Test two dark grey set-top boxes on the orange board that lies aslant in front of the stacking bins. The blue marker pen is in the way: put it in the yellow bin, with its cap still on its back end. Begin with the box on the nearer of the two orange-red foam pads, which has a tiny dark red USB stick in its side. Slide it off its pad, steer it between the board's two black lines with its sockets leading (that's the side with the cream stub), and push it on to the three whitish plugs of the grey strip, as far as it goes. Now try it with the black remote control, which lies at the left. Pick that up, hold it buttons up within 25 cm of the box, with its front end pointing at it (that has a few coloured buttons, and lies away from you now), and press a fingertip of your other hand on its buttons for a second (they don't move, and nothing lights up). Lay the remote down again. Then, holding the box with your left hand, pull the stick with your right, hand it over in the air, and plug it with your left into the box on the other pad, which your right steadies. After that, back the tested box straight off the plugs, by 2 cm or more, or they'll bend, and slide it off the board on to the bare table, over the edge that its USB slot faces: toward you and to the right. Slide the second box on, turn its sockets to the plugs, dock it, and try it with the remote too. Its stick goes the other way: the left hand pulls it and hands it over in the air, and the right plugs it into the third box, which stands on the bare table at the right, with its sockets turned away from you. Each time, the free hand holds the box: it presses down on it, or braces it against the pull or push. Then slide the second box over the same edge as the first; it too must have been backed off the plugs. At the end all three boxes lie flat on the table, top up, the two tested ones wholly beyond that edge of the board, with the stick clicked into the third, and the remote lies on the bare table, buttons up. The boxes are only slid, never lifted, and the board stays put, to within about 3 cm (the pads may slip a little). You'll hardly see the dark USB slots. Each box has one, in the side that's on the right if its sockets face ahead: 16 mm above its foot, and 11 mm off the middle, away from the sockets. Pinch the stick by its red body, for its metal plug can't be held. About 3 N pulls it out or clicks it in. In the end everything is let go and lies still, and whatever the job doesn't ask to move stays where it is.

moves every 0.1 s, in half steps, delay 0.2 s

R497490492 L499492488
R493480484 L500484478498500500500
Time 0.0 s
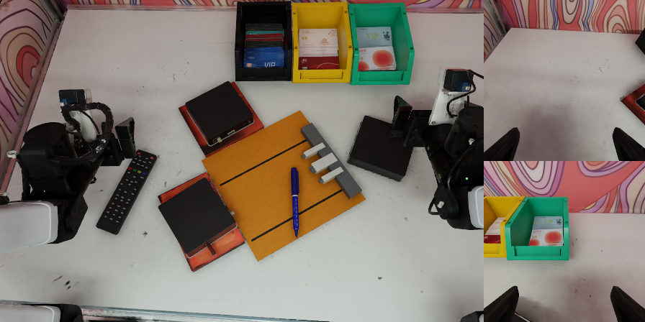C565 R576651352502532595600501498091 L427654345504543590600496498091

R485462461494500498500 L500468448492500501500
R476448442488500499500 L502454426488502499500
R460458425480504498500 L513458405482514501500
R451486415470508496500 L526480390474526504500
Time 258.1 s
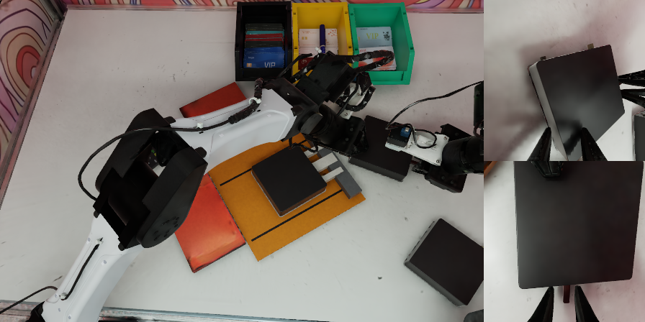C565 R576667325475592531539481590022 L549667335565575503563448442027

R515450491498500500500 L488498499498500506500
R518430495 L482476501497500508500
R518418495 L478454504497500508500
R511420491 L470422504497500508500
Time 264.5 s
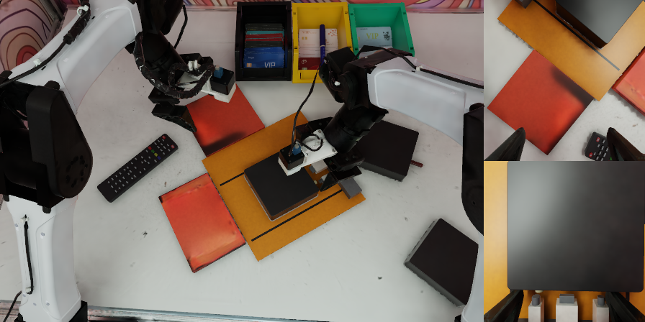C565 R523669322462589477451502587082 L474651347539591484464499407079

R461500489504504500500
R463498493506504500500
R472494500506502502500
R478494502506502502500
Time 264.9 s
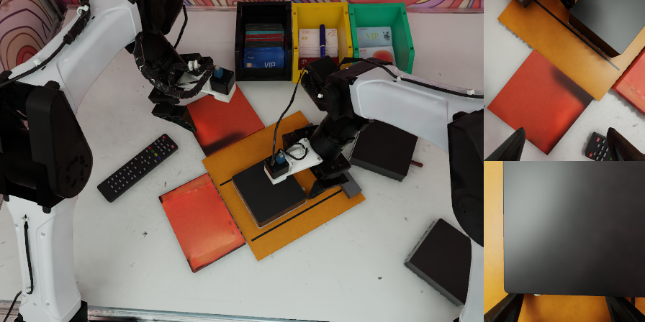C565 R518670319463590476452504587082 L474651347539591484464499407079

R493484509506500502500
R505472514506500502500
R520438525506500502500
R532402532506500502500
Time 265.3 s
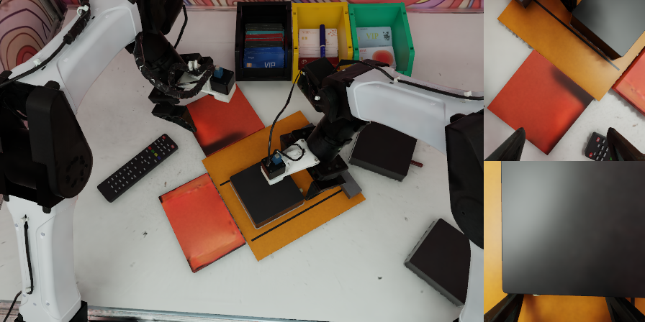C565 R518670319463590476452504588082 L474651347539591484464499407079

R549388540510514503500
R563390535510528503500
R578412526508554503500
R586432530506576504500
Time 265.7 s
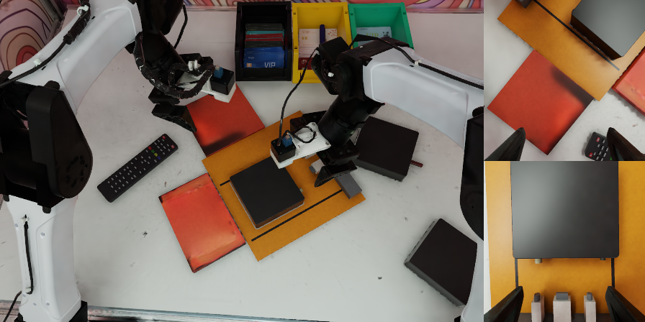C565 R525660324461590479458503591082 L474651347539591484464499407079

R592452529504590504500 L506502496500504500500
R591458541508598505500 L511504491500508498500
R588458550512600505500 L527508480500522496500
R590456553514600505500 L540514469498534494500
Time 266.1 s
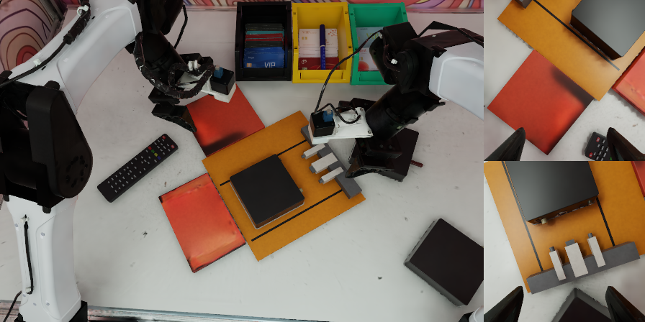C565 R541654325456590494497506600082 L474651347539591484464499407079

R593456557516600503500 L561520453495548492500
R599458559516600501500 L572520442493558490500
R601458557516600499500 L574514442493558488500
R605458558516600499500 L570510443491554487500
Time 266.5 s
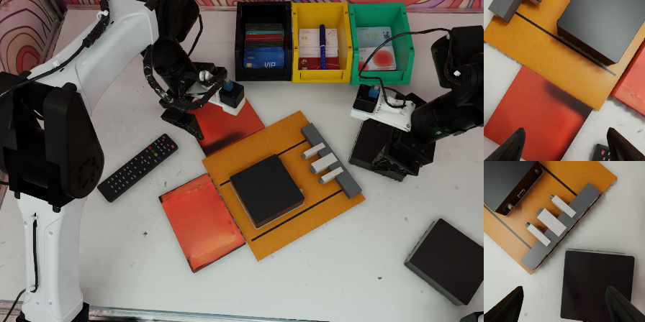C565 R556651327457589515545507589082 L481655342536590475446498416079

R599458557518590497500 L551514454491542489500
R592458555520582495500 L533518463491530489500
R572460549520564495500 L516516475493518490500
R557462544520550495500 L507512483493510492500
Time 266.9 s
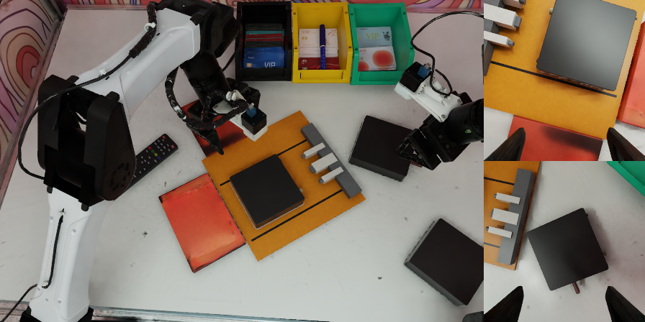C565 R570649331468590531579507561082 L491660335531588465427498432079

R539464537520534495500 L503508488494504494500
R527464534519522493500 L505506492496502494500
R518464531519512493500 L505504492496500494500
R514464531519508493500 L505502492496500494500
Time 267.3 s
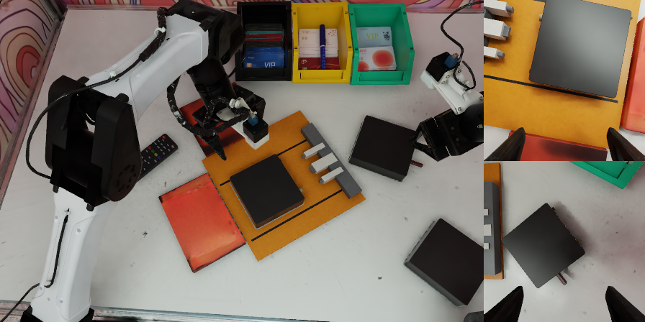C565 R575649332475590535589507545082 L492661334530588464424499435079

R512464531519506493500 L505500492496500494500
R512464531521506492500 L506496494496500494500
R510466529520504495500 L506496494496500496500
R508474521516504497500 L504496496
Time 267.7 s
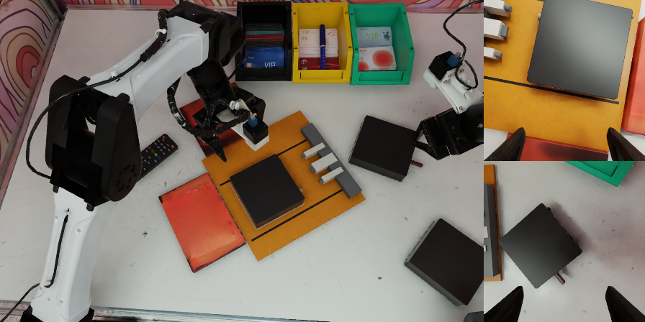C565 R576648333477590538590505543082 L492662334531587463424499435079

R503486514508502497500 L502498496
R501494508
hold
hold
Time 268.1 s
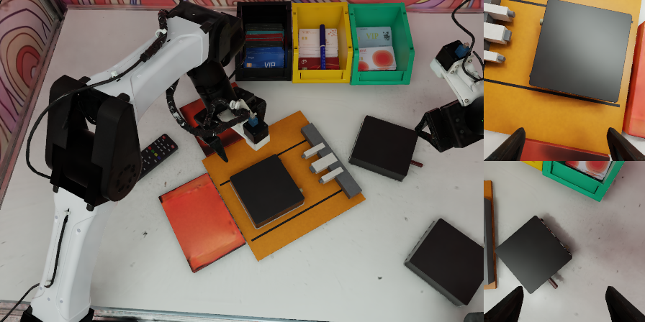C565 R577645336480587544591500542082 L493661333532587462424500435079

hold
hold
hold
hold
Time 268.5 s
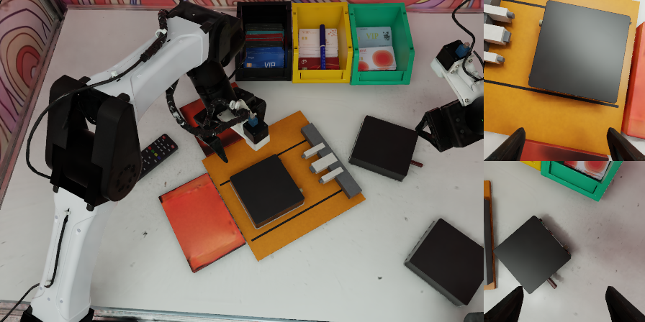C565 R577644336480587544591500542082 L492661333532586461424499435079

hold
hold
hold
hold
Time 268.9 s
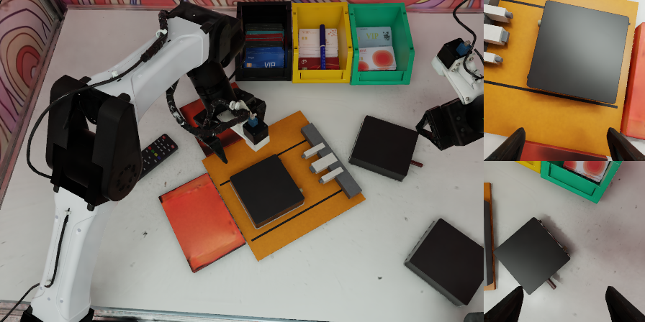C565 R577644336480587545591500542082 L492661333532586461424499435079

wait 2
L502508498
L504516496500502500500
L506528494500504500500
L505542492500506500500
L507542491500506500500
L508538493502506500500
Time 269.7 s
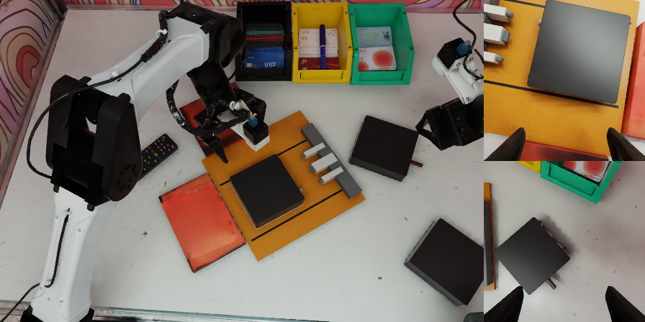C565 R577644336480587545591500542082 L492663333532586461424499435079

L505526490
L501516484
L500508476
L502494478508502495500
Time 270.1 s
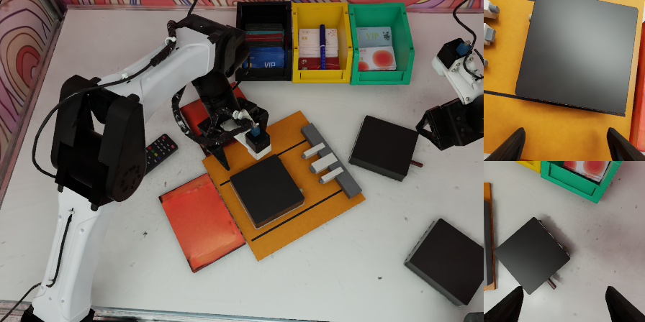C565 R577644336480587544591500542082 L493669330530586458423496437079

L510484477510502495500
L516482475510500495500
L528482472510500497500
L536482467510498497500
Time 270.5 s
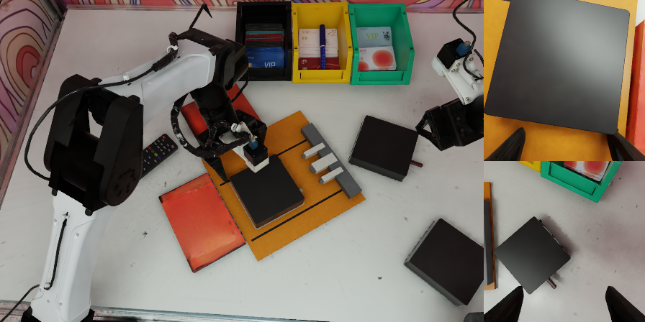C565 R577644336480587544591500542082 L493670325530585457422496438079

L543482463508498495500
L545482458506496494500
L547480454499496490500
L549480452495494488500
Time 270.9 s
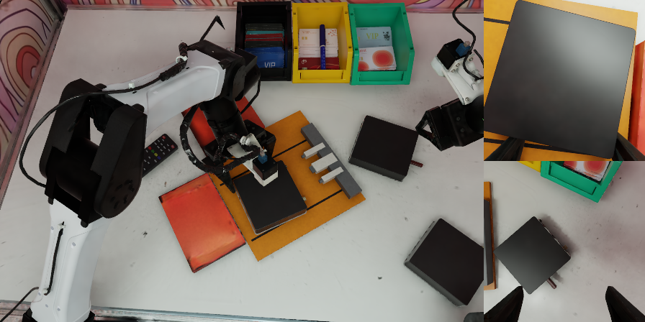C565 R577644336480587544591500542082 L497670319529586458421497439079

L549480452493490484500
L550480450491488483500
L552480450493476481500
L557480454494466478500
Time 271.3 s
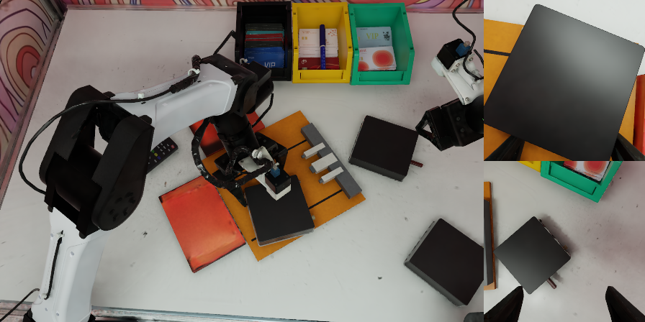C565 R577644336480587544591500542082 L503670312532583455422496437079

L559480453494460478500
L563480459494458476500
L570480465496458474500
L572480467496456474500
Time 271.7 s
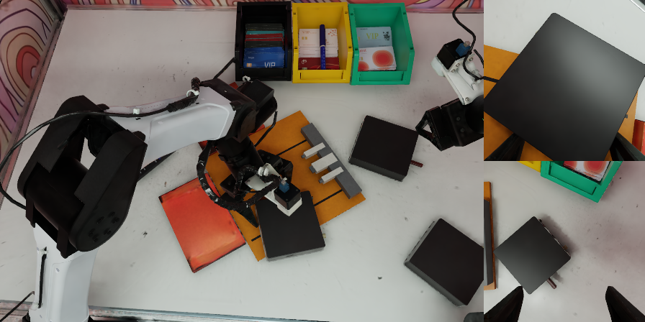C565 R577644336480587544591500542082 L507670303543579457432497426079

L574480468496456474500
L576478470496456472500
L574476470496458474500
L574476472496458474500
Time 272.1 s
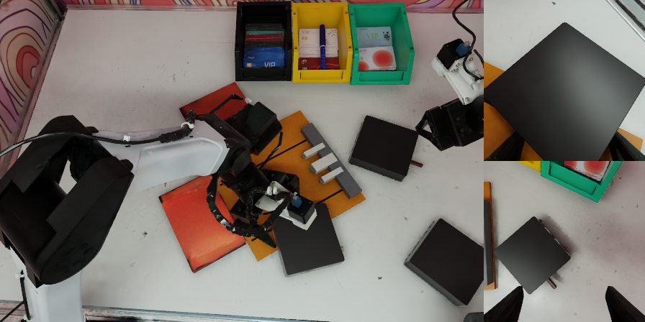C565 R577644336480587544591500542082 L514670295556574463447498415080

L570478471496458478500
L566482471496458480500
L564484477499460486500
L563488481501464488500
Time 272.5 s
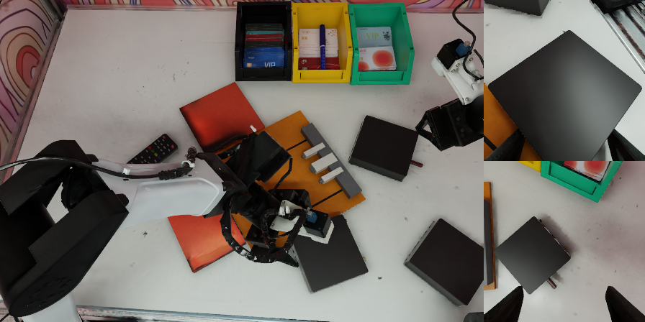C565 R577644336480587544591500542082 L522670287567568470462497408080

L558486494505470490500
L553482508507478489500
L540480519509482489500
L530480524509486489500
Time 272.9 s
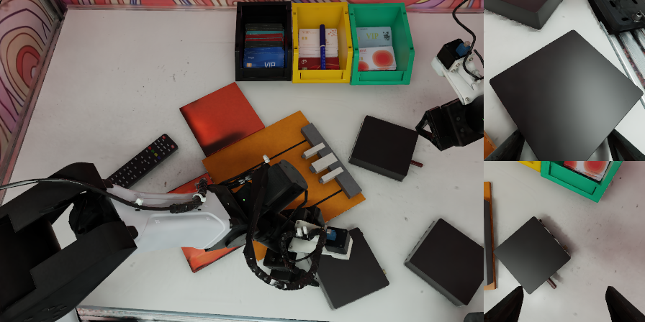C565 R577644336480587544591500542082 L528671281569568475472494404080

L514474529511490487500
L500468532511490487500
L467456541511490491500
L435444547510490493500
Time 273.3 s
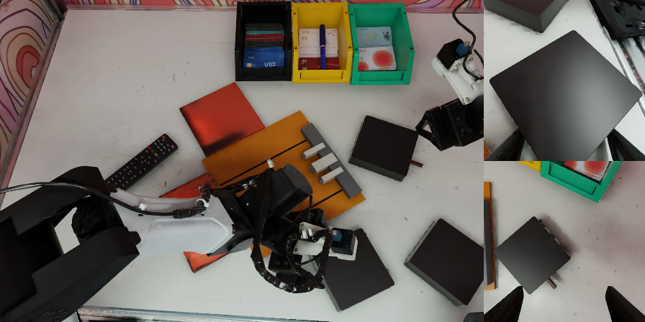C565 R577644336480587544591500542082 L529671281569568476474493404080

L406434563510488499500
L399426566510492501500
L397430564508494503500
L392436560506496504500
